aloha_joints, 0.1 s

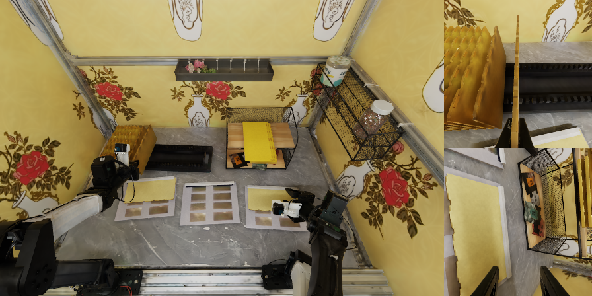R joints -33 43 21 -24 -44 -105, 241 -323 121, 79 31 -53, 59 -15 79, 43. L joints -1 81 35 19 8 1, 407 281 137, 88 -13 -46, -13 -99 4, 4. Camera -76 -70 799, 64 -1 -77, -3 -100 -1
[-0.011, 1.409, 0.614, 0.326, 0.132, 0.013, 0.05, -0.571, 0.751, 0.363, -0.418, -0.766, -1.826, 0.49]

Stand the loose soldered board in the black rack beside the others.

[0.015, 1.429, 0.666, 0.281, 0.142, -0.028, 0.00, -0.571, 0.751, 0.363, -0.418, -0.766, -1.825, 0.50]
